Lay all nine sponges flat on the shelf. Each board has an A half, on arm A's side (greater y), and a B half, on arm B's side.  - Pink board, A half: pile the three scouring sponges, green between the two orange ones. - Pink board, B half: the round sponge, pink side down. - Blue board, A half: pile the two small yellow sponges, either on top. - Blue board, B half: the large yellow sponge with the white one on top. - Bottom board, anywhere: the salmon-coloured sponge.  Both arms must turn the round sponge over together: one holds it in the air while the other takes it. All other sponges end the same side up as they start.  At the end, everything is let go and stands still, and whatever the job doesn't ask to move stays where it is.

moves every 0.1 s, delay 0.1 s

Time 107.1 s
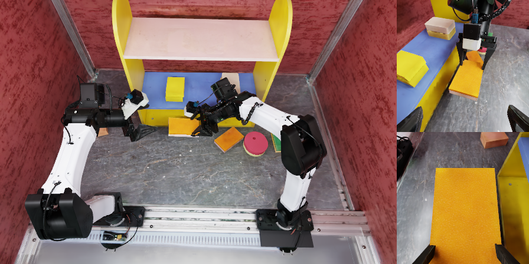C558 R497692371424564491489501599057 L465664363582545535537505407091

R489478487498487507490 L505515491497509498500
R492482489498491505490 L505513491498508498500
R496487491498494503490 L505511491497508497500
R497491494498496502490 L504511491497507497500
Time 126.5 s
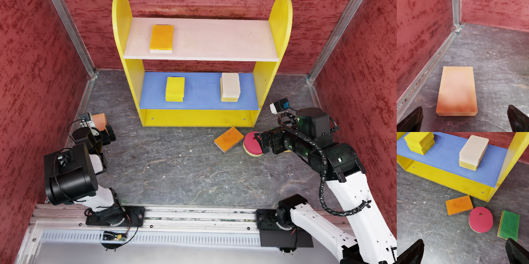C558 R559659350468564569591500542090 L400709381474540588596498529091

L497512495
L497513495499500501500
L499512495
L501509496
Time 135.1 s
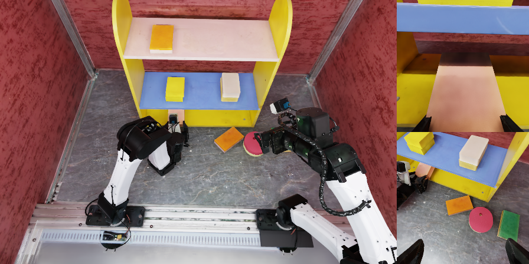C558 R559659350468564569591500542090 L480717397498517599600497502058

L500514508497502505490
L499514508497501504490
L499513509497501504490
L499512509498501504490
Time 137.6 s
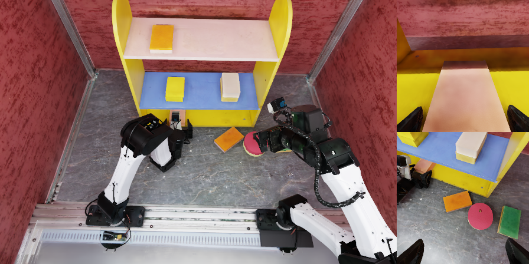C558 R559665352472571564592501539090 L481723402500520598600502500091

R504534512488505497500 L500497485
R504528511491504498500 L500497470
R503519507495503499500 L499497471
R503520506494503499500 L499489467500500499500
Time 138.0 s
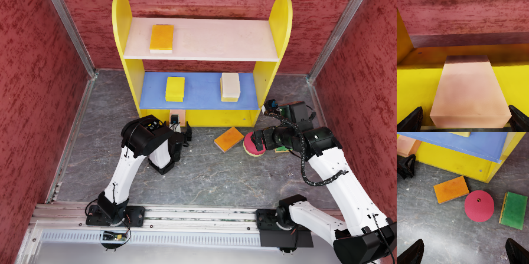C558 R561677356478581554594502535090 L480724398500522598600503499091

R502523507493503498500 L496481466500499498500
R503522506493503498500 L494480470
R504526506492504498500 L489474475496499498500
R505527507491504498500 L482473477490501500500
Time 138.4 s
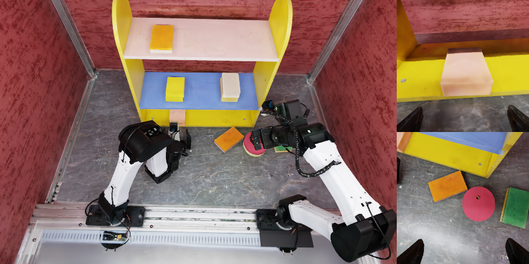C558 R562682358481585549595502533090 L480721388503523597600503497091

R505530508490505497500 L474469478484503502500
R505531507490504497500 L471472481481504503500
R504525504492504498500 L474490484479505506500
R505524503493504498500 L473504479474507509500
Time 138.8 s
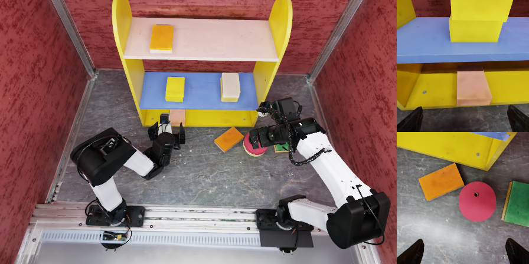C558 R563690361485590542596503529090 L473702385505526596600498495091

R505525503492504498500 L473509476471509510500
R506526503492504497500 L474501477473508508500
R506527502491504497500 L476489477476508506500
R506526502492504497500 L477490474475510506500
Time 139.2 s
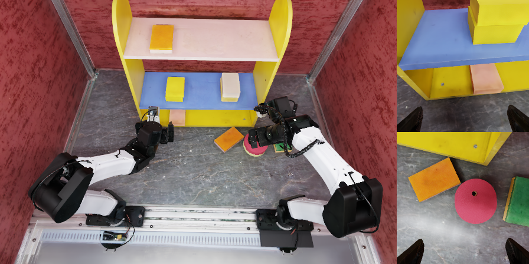C558 R563695363488592537596503526090 L464697382508544590600500491091

R506526501491504497500 L475491470474510507500
R507526501491504497500 L476491468476510506500
R507525500492503497500 L481492467478510505500
R506522499493503498500 L484495468480509504500
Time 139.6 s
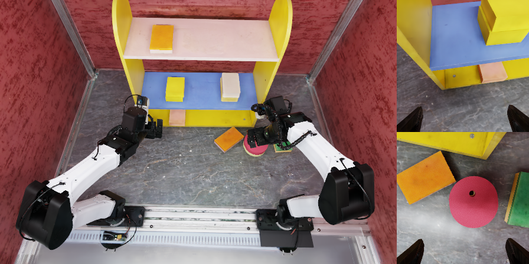C558 R565702365491595531597502523090 L455688378511559580599501486091

R505519498493502498500 L488496472483508503500
R504517496493502498500 L491496476486507502500
R505517496493502498500 L493495479489506502500
R505516496494503498500 L494494481492505501500
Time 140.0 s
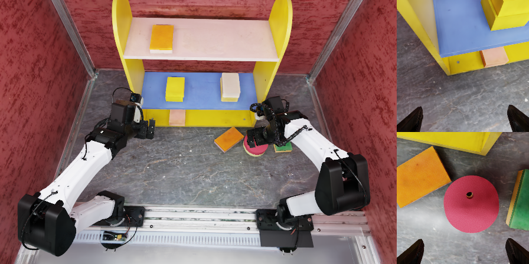C558 R565706366492596527598502522090 L450686373513570570598501481091

R505516497494503498500 L495493484494504501500
R504516496494503498500 L496491485496503501500
R505516496493502498500 L496490487496503501500
R505515495493502498500 L496489488497503500500
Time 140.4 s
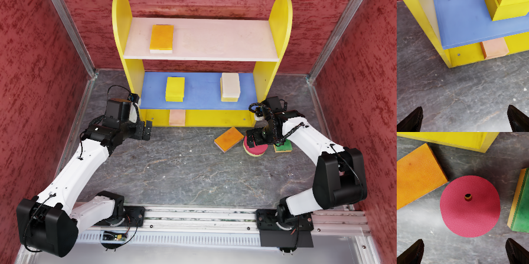C558 R566709367493597524598502520090 L449685370514574566598501478091

R505514495494502498500 L495490489497502500500
R504510495495502498500 L498493490
R503507495496502499500 L500494491
R503506494496501499500 L500495493
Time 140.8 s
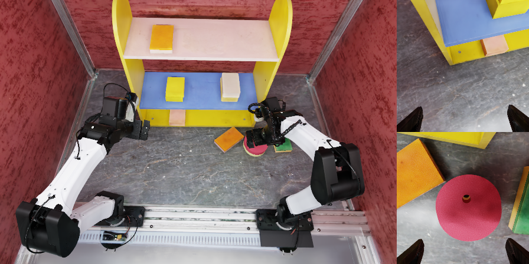C558 R566711367494597522598501520090 L447683369514576563597501478091

R503505494496501499500 L500494494
R503505494496501499500 L500494495
R503505494496501499500 L500493495
R502505494496501499500 L500494496
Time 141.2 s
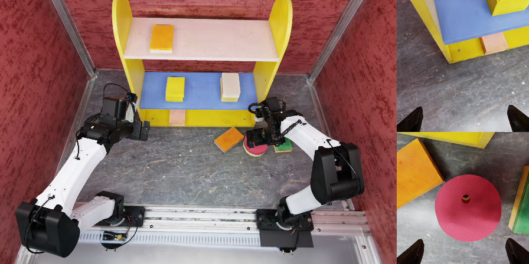C558 R567712367495598521598501519090 L447683368515577563597500477091

R502504494497501499500 L500496497
R501502495 L500499498
R501501496
R501501497
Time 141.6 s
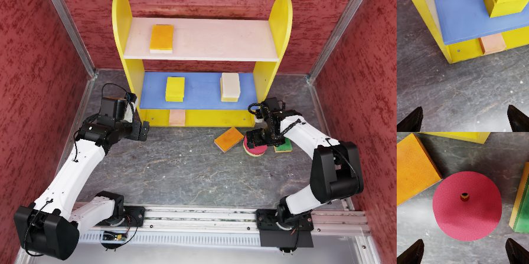C558 R567712366495598519598501518090 L447682367515576563597500477091

R500501498
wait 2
R501506500500495500500
R502512501500491500500
R503518502500488499500
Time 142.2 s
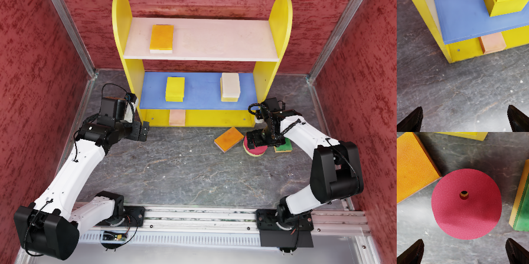C558 R567713366496598518598501519090 L447682367515576563597500476091

R502521505500486499500
R499522507501488500500
R497520509502492501500
R496518508503495502500
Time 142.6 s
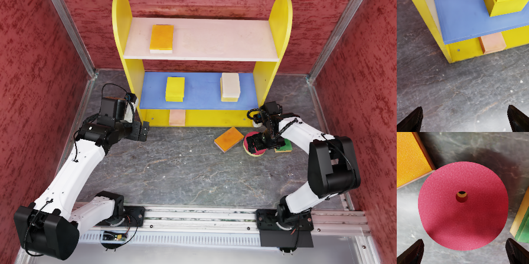C558 R569720365497599515596499527090 L447682367515576563597500476091

R496514508503496503500
R496512508503497503500
R496510507503497502500
R496510506502497502500
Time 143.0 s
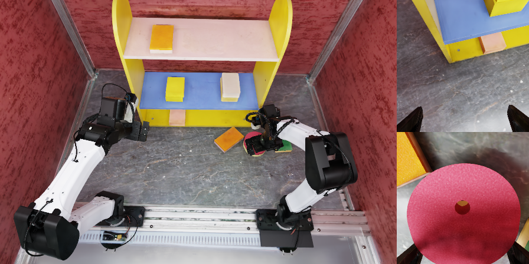C558 R569724366496599516596499529090 L447682367515576563597500476091

R496510505502497502500
R496511505502497502500
R496508504502498502500
R496505503501498502500
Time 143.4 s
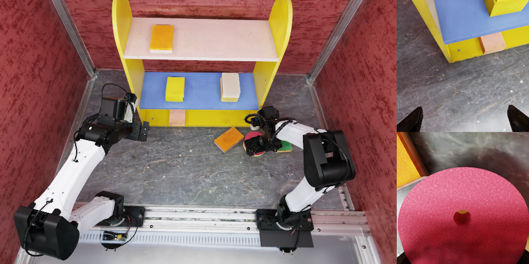C558 R569727367496599517596499529090 L447682367515576563597500476091

R496502504501498502500
R496502503501498502500
R497501503501498502500
R496501503501498502500
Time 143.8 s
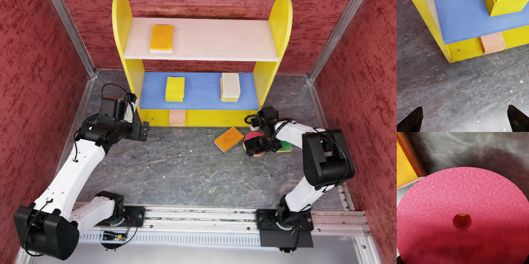C558 R569728367496599517596499529090 L447682367515576563597500476091

R497501502
R498501501
hold
hold
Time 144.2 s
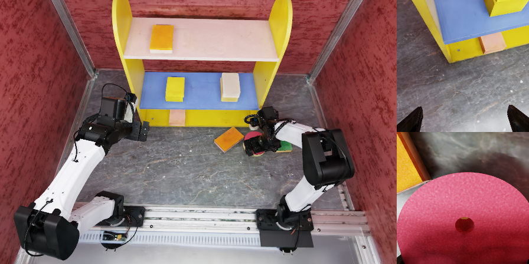C558 R568728368494598517595500531090 L447682367515576563597500476091

hold
hold
hold
R501500500500500500495 L502494498497499496500
R501500500500500500495 L503487496494498491500
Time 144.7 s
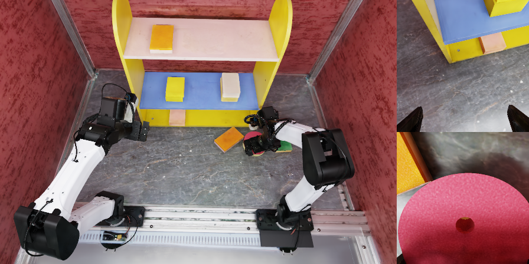C558 R568728368494598518595500531090 L447682367515576563597500476091

R501500500500500500495 L505479492490496485500
R500500499500500500495 L506478486485494481500
R500499499500500500495 L509481480481494479500
R500499499500500500495 L511484477478494478500
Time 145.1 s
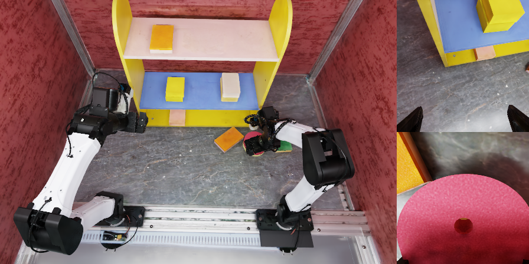C558 R568728368494598518595500531083 L448672368522576562597487480091

R500499499500500500495 L513485475477495477500
R500499500500500500495 L514485474476495476500
R500484499500500500495 L517485473476495475500
R500470498501500500508 L519484473475495475500
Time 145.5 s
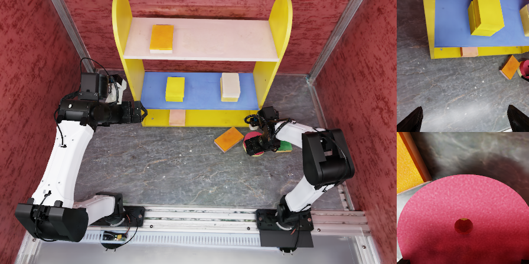C558 R568728368494598518595500531081 L450662366535578553593465489091

R495460497504497499500 L523484474475496475500
R489453499508494499500 L525484476475496475500
R476458503512490498500 L527487479475496475500
R466466506513486497500 L528488481475496476500
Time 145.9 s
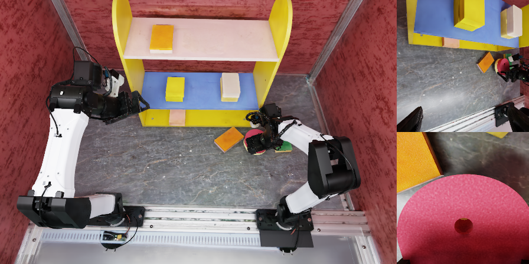C558 R566719366493598520594499534081 L455654362550576542583445500091

R472476509511489497500 L523493484478497481500
R471478514513490498500 L524494486479498482500
R468477520516490499500 L526493487479499481500
R467476522517490499500 L526493488481499483500
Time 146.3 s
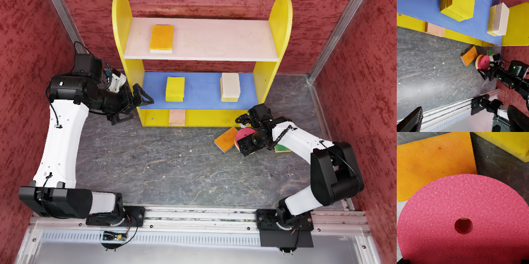C558 R557716365492596525588495547081 L461650361561572534573432512091

R460474522521489501500 L528492489480499482500
R458473523524488501500 L529491490479499482500
R468475521521492502500 L523493491482499485500
R468475517522491503500 L515497491485500490500
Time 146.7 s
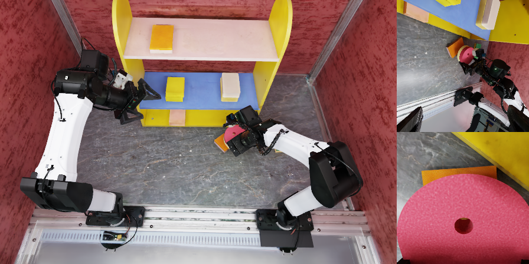C558 R545713367488593536580488558081 L468647361571566526562425521091

R469475513523490503500 L508500491489500493500
R465471513526488503500 L506501491491500495500
R460466514528487505500 L505503491492501496500
R461461519531489506500 L505503491492501497500
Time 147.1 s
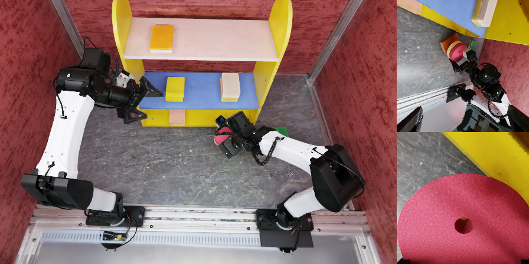C558 R537711368483587546573480565081 L470645361574563524558423525091

R462457521532490507500 L504504492493501498500
R461454521532490508500 L503504494495501499500
R461449521533491509500 L502503496497500499500
R461446518533491510500 L500502498
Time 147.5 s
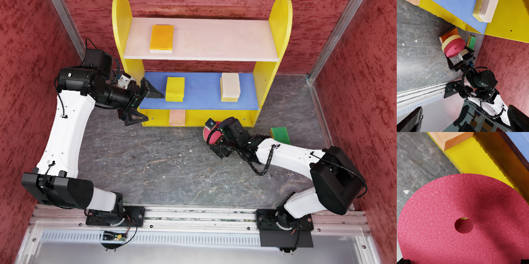C558 R525706370472573562563465570081 L471646359575563520556423529091

R461444515534492510500 L500502499
R462442513534492510500 L500503499
R462441511534492511500 L499503499
R463441510533493511500
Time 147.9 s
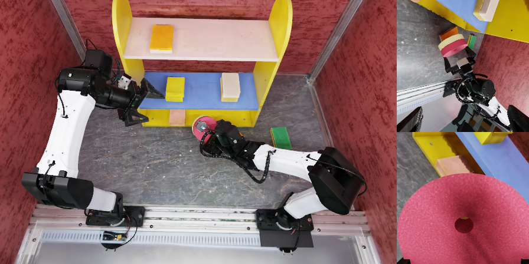C558 R516698371462557573556452567081 L471646359576562519556423530091

R463442507532493511500
R464441504532494511500
R465439501532494512500
R469440499531494513500
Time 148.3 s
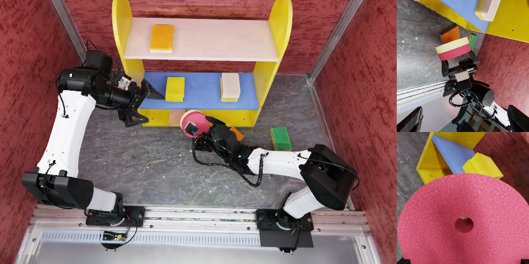C558 R503687372449533580550436558081 L471647359576563519556423531091

R474443498528495513500
R479446498525497513500
R486454498519498512500
R488457498517499511500
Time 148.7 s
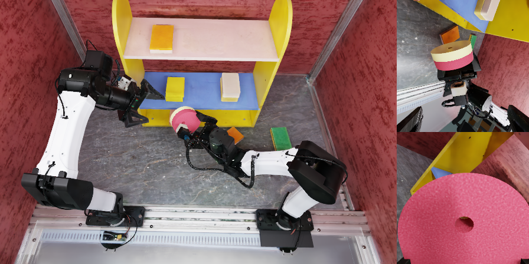C558 R495679372442514580548426547081 L471646358576562519556423530091

R489459498515499511500
R489461497514499511500
R489462497512499511500
R490461497512499512500
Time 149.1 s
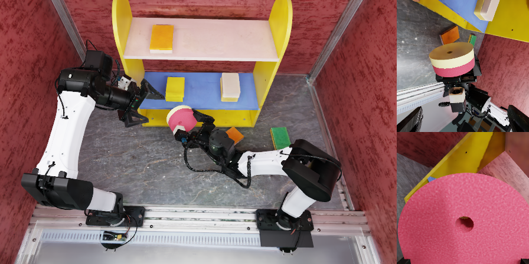C558 R493676371440506580547422541081 L471646359576562519556423530091

R490461497511498512500
R489460497511498512500
R489460497511498512500
R491462497510499512500
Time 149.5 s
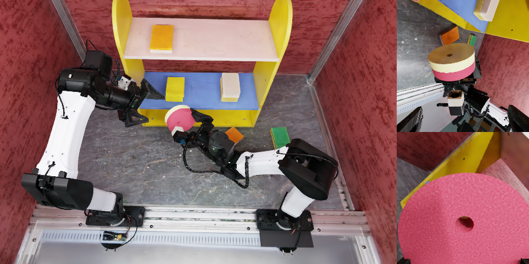C558 R491674371439501579547420538081 L471646359576562519556423530091

R492464498508499511500
R494466498507499511500
R495467499506499511500
R495468499506499511500
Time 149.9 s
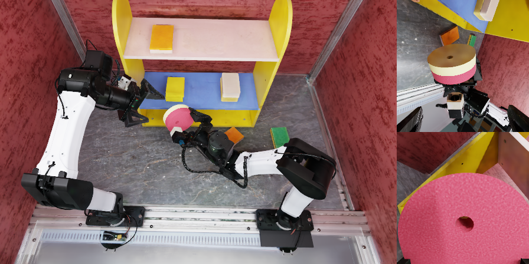C558 R490673371438499579547419536081 L471646359576562519556423530091

R495469499505500511500
R496472499505500510500
R498481498503500507500
R500491499501500504500
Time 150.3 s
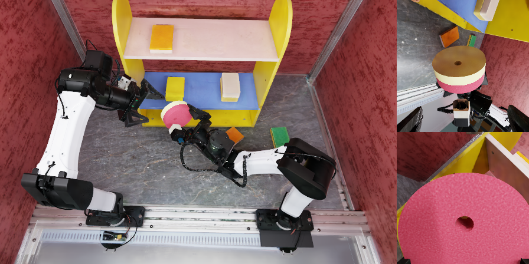C558 R489666370438491578552421533081 L471646359576562519556423530091

R501498500
hold
hold
hold
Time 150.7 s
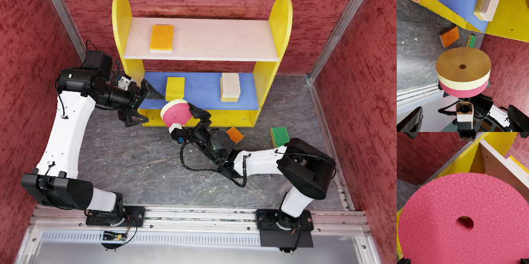C558 R489665370438488577554422532081 L471646359576562519556423530091

hold
L510508504499500501500
L518515508
L517515508
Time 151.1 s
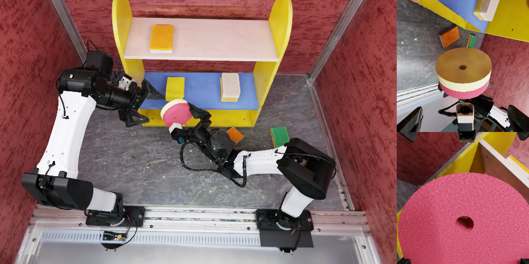C558 R489665370438488577555423532081 L472648359576563518557423529091

L514513512499497501500
L512509514501496500500
L512510514501496500500
L511510512500496500500
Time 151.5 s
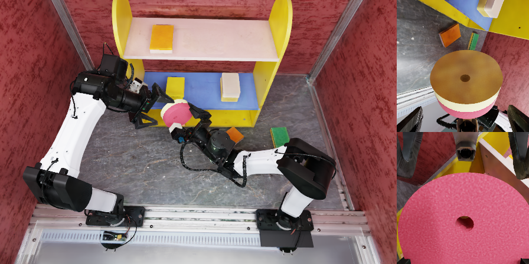C558 R489665370438488578555423532081 L478653360576563516557424530091

L509507512501496500500
L506504511501496500500
L505504509501497500500
L505504509
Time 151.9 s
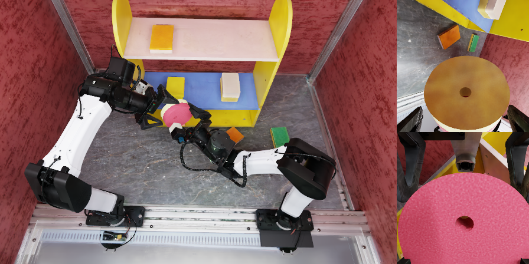C558 R489665370438488578555423532081 L481656362576563517557423530091

L506506508
L506506508
L505506508
L503504507499497501500
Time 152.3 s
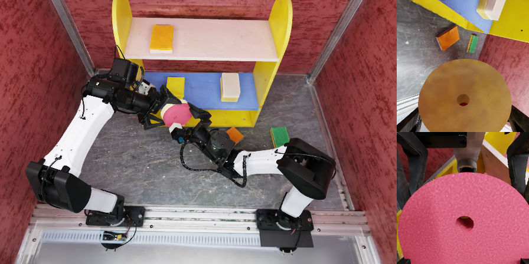C558 R489665370438489578555423532081 L483657363576563517557423529091

L501504507499497501500
L500504506
L500503506
L500503505
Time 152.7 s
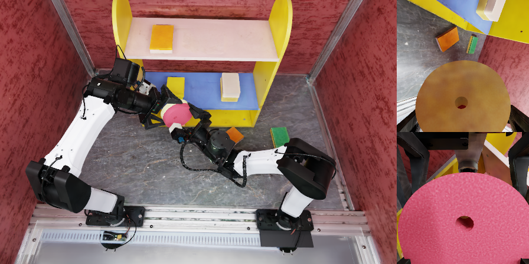C558 R489665370438489578554423533081 L483657363576563518557423529091

L500503505
L500503505
L500502503
L501501502
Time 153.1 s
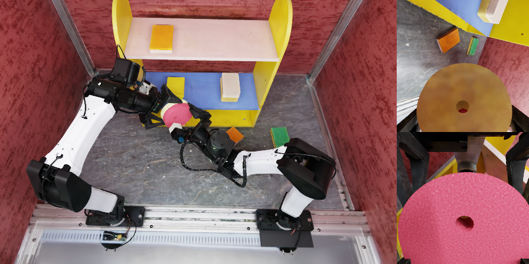C558 R489665370438489578554423533081 L483658364575563519557424531091

hold
L501499500500500500495
L500500500500500500495
L500500500500501500495
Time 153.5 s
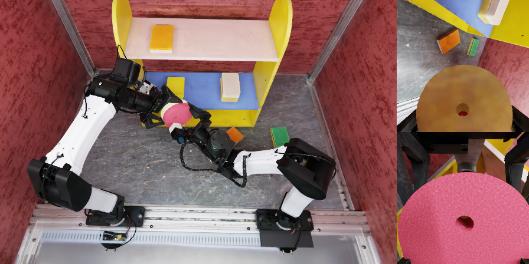C558 R489665370438489578554423533081 L483658365575564519557424531088

L500499500500501500495
L500499500500501500495
L500499499501501500495
L500498499501501500495
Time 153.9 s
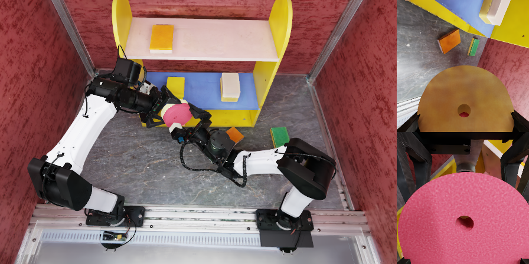C558 R489665370438489578555423532081 L483658365575564519557424532082

L500498499501501500495
L500498499501501500495
L500498499501501500508
L500498499
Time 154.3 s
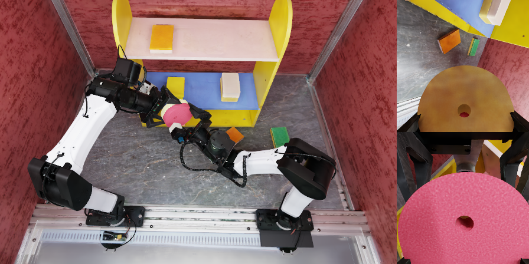C558 R489665370438489578555423532081 L483658365575564519557424532081

L500498499
L500498499
L500498499
L500498499
hold
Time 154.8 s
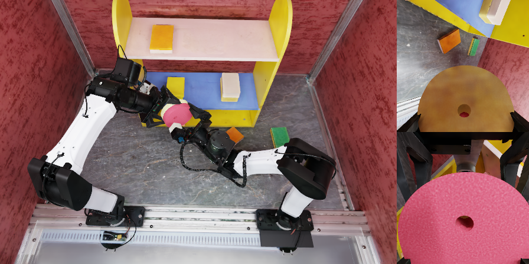C558 R489665370438489578555423532081 L483658365575564519557424532081

hold
hold
R500500501500500500514
R500500500500500500510
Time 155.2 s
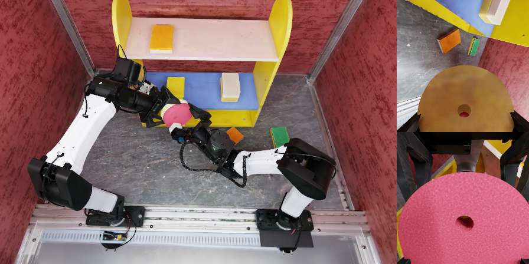C558 R489665370438489578555423532081 L483658365575564518557424531081

R500500500500500500506
hold
R510502489
R519504477
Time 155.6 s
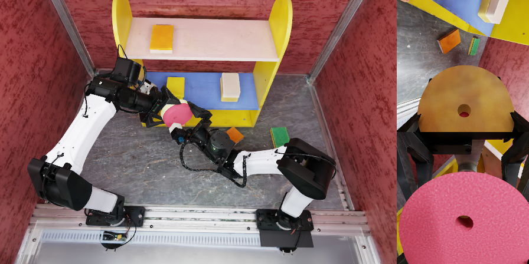C558 R489665370438489578555423532090 L483658365575564518558424529081

R518504478
R521498477 L502488498503499500500
R526495478500502503500 L503478495508501502500
R526496482499502502500 L502478494509501503500
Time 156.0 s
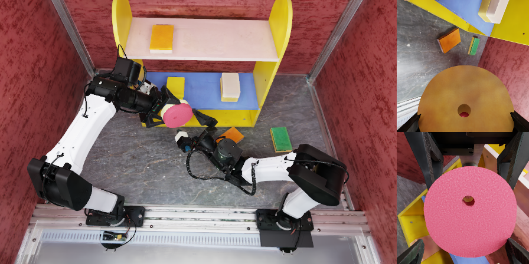C558 R494666362436490577553423534090 L484657364575564518558424529081

R532484488495503506500 L501469496514502506500
R538478494491504507500 L501464498518502509500
R547472498485505509500 L503455505523503510500
R551469504481506510500 L504455511525504512500
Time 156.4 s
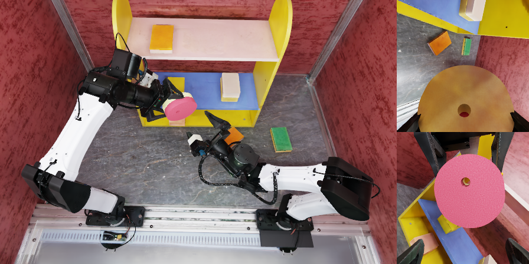C558 R504656356438485577560428535090 L486644363575561525560421514081

R549473510477506508500 L504462518523503513500
R544474511474504507500 L505468522522502514500
R542475509473503507500 L506472523523501515500
R541478505472502507500 L506471522524500514500
